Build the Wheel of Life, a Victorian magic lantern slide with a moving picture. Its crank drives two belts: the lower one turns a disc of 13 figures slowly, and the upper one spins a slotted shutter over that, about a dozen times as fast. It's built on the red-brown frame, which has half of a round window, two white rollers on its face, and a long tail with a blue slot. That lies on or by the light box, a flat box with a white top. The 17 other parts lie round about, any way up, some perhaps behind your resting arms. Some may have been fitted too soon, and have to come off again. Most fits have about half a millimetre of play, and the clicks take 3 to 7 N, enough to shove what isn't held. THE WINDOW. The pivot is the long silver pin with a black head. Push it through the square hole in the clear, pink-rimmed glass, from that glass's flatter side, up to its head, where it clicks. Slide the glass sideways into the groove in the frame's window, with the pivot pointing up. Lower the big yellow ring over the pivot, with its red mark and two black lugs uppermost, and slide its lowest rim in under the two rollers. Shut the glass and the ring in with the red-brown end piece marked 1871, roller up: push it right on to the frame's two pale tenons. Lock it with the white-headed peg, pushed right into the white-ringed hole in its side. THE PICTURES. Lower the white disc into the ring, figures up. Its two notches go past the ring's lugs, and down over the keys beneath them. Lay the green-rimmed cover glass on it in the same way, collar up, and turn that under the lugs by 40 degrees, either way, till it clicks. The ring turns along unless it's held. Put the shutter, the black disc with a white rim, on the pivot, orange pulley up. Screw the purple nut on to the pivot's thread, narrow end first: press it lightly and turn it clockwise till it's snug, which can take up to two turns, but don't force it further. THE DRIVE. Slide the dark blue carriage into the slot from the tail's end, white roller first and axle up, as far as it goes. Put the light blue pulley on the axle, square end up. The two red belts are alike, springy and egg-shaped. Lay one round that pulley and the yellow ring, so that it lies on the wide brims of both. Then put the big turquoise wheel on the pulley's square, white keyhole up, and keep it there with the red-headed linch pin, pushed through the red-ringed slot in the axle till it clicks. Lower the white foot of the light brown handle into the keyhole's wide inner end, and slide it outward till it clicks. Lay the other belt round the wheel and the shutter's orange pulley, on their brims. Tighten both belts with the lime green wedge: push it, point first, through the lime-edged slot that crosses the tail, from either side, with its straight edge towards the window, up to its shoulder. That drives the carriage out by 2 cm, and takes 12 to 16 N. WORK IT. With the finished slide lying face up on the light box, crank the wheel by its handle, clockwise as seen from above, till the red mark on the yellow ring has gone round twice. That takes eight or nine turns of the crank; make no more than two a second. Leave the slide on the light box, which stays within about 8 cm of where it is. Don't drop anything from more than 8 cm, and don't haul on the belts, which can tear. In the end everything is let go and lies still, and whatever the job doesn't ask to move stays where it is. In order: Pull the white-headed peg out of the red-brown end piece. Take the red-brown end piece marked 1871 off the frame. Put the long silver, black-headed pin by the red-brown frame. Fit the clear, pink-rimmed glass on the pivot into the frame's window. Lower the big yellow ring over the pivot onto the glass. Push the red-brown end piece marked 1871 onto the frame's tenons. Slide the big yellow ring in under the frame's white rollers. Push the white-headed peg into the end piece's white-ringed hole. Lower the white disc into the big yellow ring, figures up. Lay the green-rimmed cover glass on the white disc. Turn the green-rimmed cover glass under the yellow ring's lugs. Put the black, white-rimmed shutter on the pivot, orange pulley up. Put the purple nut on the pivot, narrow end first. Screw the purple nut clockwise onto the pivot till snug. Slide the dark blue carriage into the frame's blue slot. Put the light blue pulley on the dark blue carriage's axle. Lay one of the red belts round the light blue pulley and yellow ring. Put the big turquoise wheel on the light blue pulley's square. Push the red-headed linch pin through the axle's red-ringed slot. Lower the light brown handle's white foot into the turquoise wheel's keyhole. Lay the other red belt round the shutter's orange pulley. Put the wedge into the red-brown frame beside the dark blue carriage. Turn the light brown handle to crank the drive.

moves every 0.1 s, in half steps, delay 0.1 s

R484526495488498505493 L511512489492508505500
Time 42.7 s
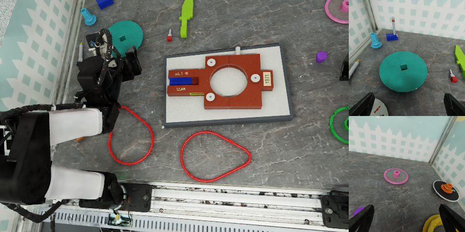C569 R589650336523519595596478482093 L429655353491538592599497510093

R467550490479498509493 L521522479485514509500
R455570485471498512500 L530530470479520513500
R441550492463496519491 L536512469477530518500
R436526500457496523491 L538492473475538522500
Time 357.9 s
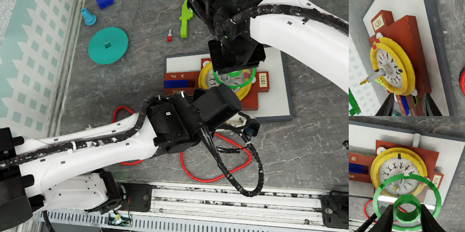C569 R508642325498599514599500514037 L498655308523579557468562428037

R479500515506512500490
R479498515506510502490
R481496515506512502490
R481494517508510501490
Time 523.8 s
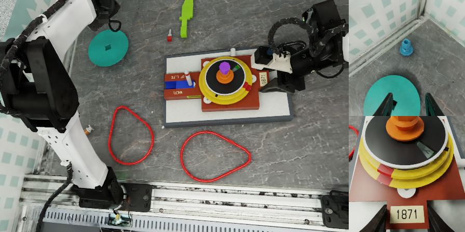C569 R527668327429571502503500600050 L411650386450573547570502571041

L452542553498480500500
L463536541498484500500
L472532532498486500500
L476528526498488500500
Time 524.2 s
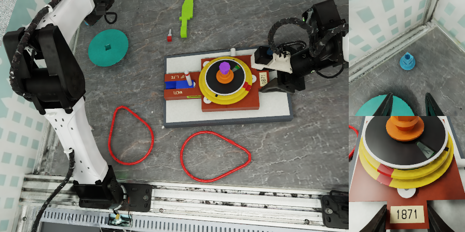C569 R527668327429571502503500600050 L404655393447573543564502576041

L478526524498488500500
L479528519498490500500
L483528515498490500500
L485526513498492500500
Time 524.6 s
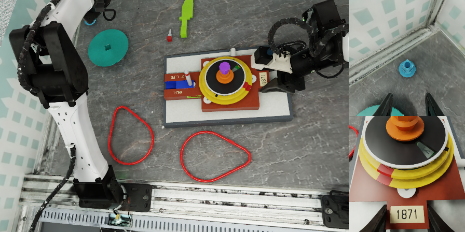C569 R527668327429571502503500600050 L401657396445573541562502579041

L487524515498492500500
L487524515498492500500
L487522515498492500500
L491522509498494500500
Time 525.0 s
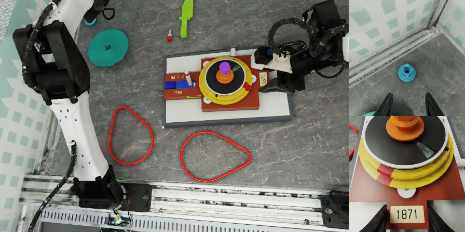C569 R527668327429571502503500600050 L399658398444573540560501580041

L492520505
L496518502
L498518504
L498518504
L498518504
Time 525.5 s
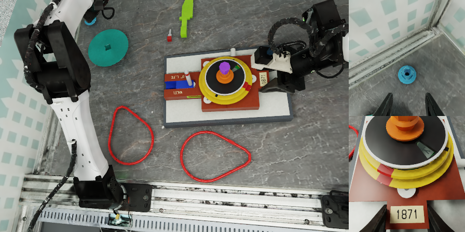C569 R527668327429571502503500600050 L398659399444573540559501580041

L498516502
L498510500
hold
L500496502
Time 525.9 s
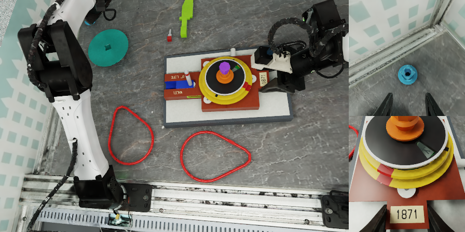C569 R527668327429571502503500600050 L398661399444573538558503581041

L500496502
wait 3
L487514509500502500500
L477526514500504500500
L469534520500506500500
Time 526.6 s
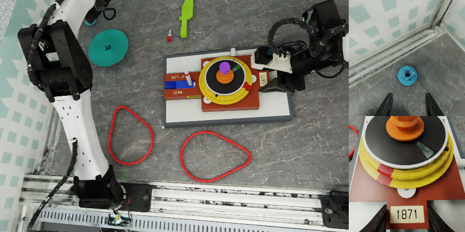C569 R527668327429571502503500600050 L397662399443573538558502582041

L473532520500508500500
L482526523502510498500
L494516526504510498500
L498512528506510496500
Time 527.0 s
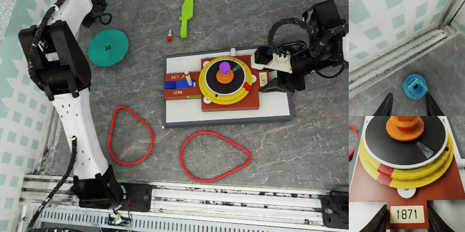C569 R527668327429571502503500600050 L391667400442573536557505582041

L502512528506510496500
L500514524504508496500
L498514522504508496500
L496514522504508496500
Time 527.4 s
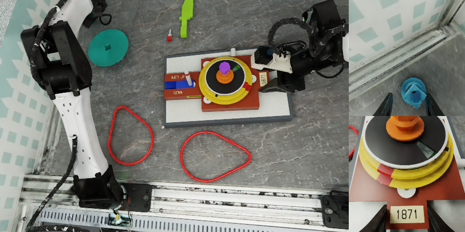C569 R527668327429571502503500600050 L390669402442572537558505581041

L499510518504508496500
L503506516504508496500
L507502516504506496500
L509502515504506496500
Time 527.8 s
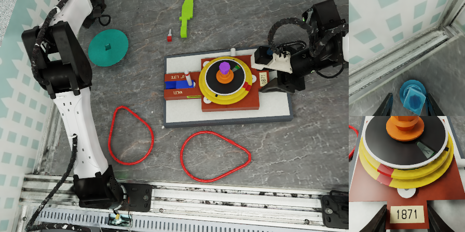C569 R527668327429571502503500600050 L389670402442572537558505581041

L509502513504506496500
L509504511502506496500
L509504509502506496500
L507504508502506496500
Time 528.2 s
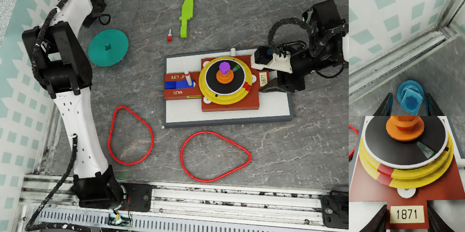C569 R527668327429571502503500600050 L390670403443573539559504580041

L504500506
hold
hold
hold
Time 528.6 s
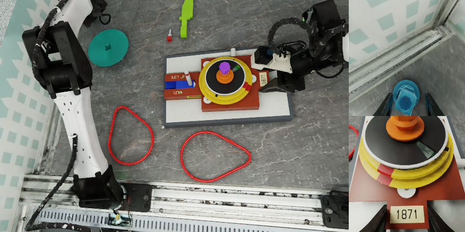C569 R527668327429571502503500600050 L391670404445573541561502579041

L498500496
L498500496
L498500496
L498502496
L498502496
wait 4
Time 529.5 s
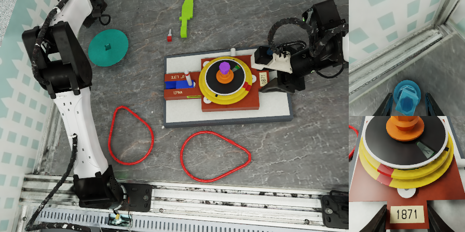C569 R527668327429571502503500600050 L390671404445573540561502579041

L500496500
L500496500
hold
L500496500
L500496500
L500496500500500502460
L500496500500500500460
L500494502500500500476
L500494502500498500476
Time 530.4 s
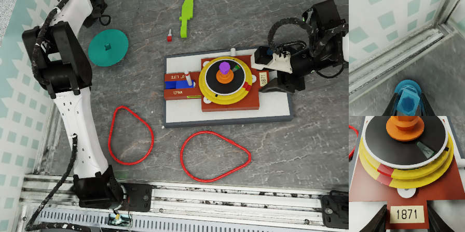C569 R527668327429571502503500600050 L390671404445574540561503579025

L500494502500498500476
L500494502
L500494502
L500496502
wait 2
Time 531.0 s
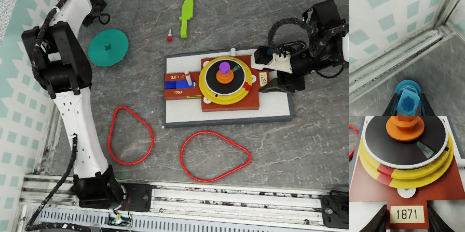C569 R527668327429571502503500600050 L390670404445573540561503579025

L500504498
L498504500
L498506500
L498504500
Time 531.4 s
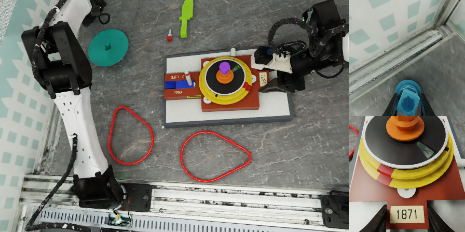C569 R527668327429571502503500600050 L390669404445573540561502579025

L500508498
L500508498
L498508498
L498508498
L500504498
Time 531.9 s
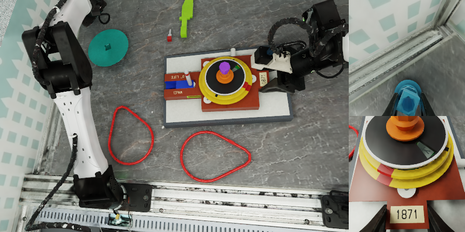C569 R527668327429571502503500600050 L390670404445574539560503580025

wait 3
L506476494498502500490
L511452485
L529426482500512500490
L543396481506518500490
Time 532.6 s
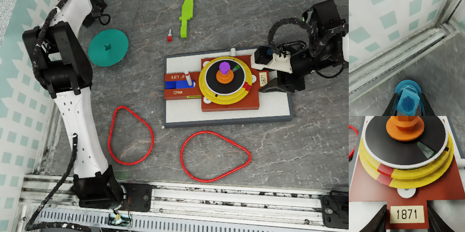C569 R527668327429571502503500600050 L390671402445575537560505580025

L566388471510528497490
L582388470512536497490
L592408468512540495490
L590428468510542493490
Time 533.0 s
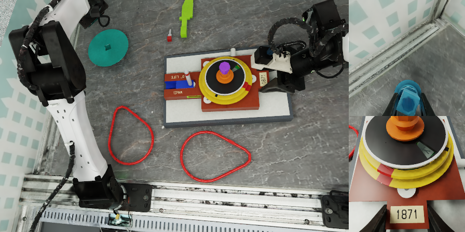C569 R527668327429571502503500600050 L399660395449575542569506572025

L588442464508542493490
L585446458506540494490
L566446475510532493490
L569444477510532493490
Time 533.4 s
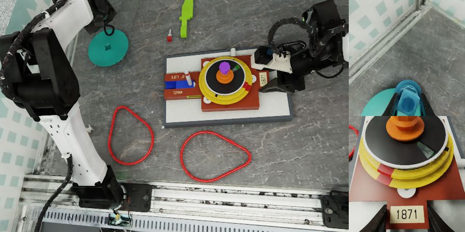C569 R527668327429571502503500600050 L409658386457577547579507560025

L570444471510534493490
L579448457506538494490
L587446452506542494490
L589442454507542491490
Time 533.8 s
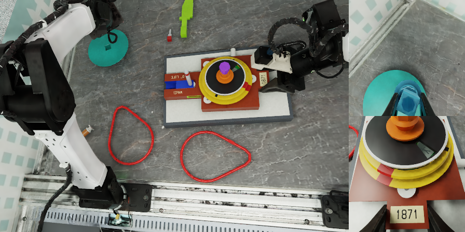C569 R527668327429571502503500600050 L418655379465578551587507549025

L583446456507540491490
L585450454508542493490
L585454450508544493490
L581458452506542494490
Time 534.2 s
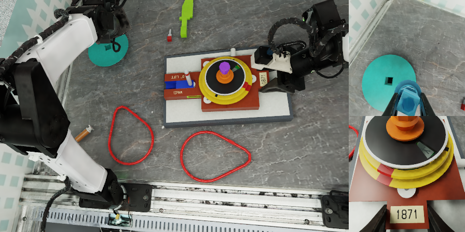C569 R527668327429571502503500600050 L429651370475579556594506534025

L581456452508542493490
L583456452508544493490
L575464453506540494490
L579462451505542492490
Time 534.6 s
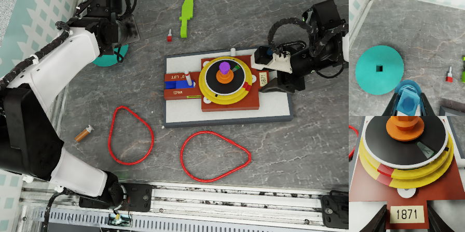C569 R527668327429571502503500600050 L439647363485579560598506517025

L581462446503544492490
L573468449504540494490
L574466445504542494490
L576470439504544494490
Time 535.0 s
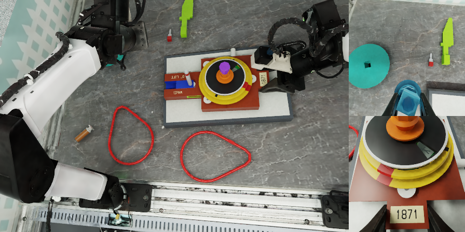C569 R527668327429571502503500600050 L448643357496578563600504501025

L564474445502538494490
L570472443502540494490
L572470441502542494490
L564478445502538494490
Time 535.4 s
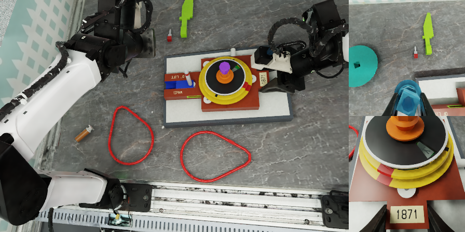C569 R527668327429571502503500600050 L457640350506577563599504485025

L566474441504542494490
L570474439504544494490
L560476446502538494490
L566474443504540494490
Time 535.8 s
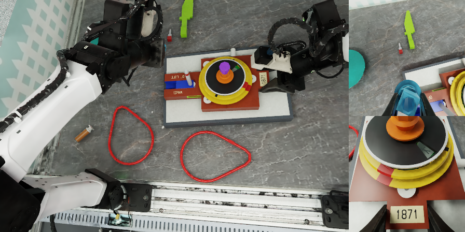C569 R527668327429571502503500600050 L466637343517576562595504469025

L564474444504540494490
L558476446504538494490
L555478448504536494490
L547484453504532494490
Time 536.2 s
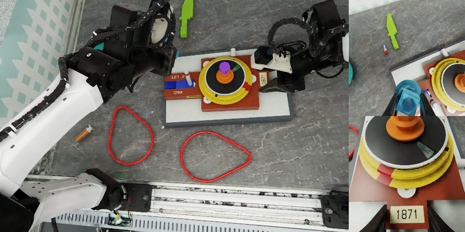C569 R527668327429571502503500600050 L473635337526575560590504456025

L547488455502532494490
L541488457502530494490
L534486466502524494490
L526492470502520494490
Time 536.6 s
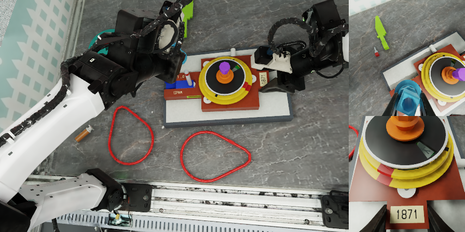C569 R527668327429571502503500600050 L478635333532575558585504448025

L522498474502518494490
L520504475501516492490
L523502478503516492490
L525498482505516490490
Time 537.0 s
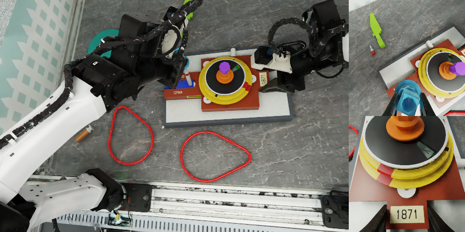C569 R527668327429571502503500600050 L478638331532577555583505445025

L525488486507514487490
L523482488507514487490
L523480488507512489490
L521480489505512490490
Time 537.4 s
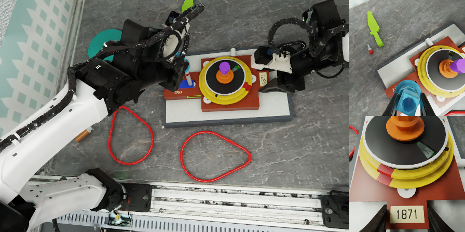C569 R527668327429571502503500600050 L478639331532577555583505445025

L521480489505512490490
L523480488505512490490
L521482489505512490490
L517488491503510492490
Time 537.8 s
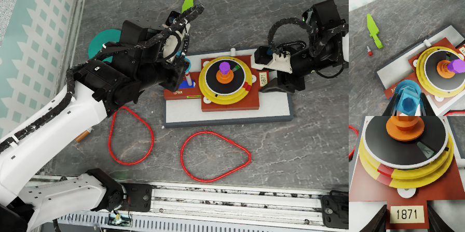C569 R527668327429571502503500600050 L480637329537575555581503442025

L506494498
hold
L496500504
L494500504
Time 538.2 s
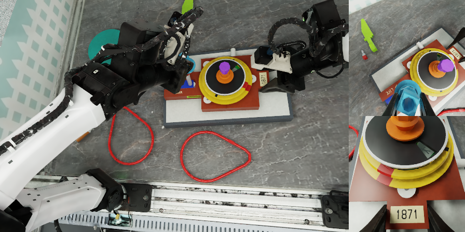C569 R527668327429571502503500600050 L482637329540574555579502439025

L494502504
L496502502
L496504498
L494506496
L492506495
L492504495502498498490
L494500498
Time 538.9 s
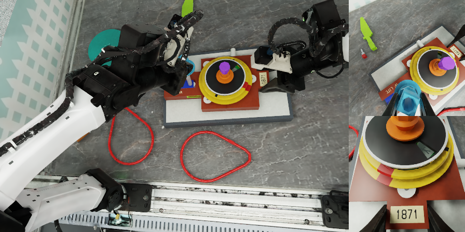C569 R527668327429571502503500600050 L481638328540574554579502439025

L496498500
L498496504
L498496504
L496498502
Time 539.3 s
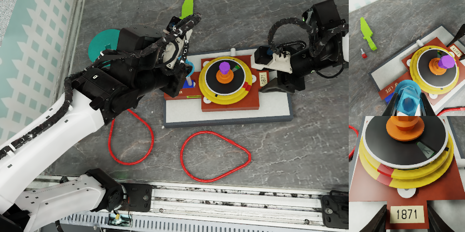C569 R527668327429571502503500600050 L481638327540573555579502439025

L496498502
L496498502
hold
hold
hold
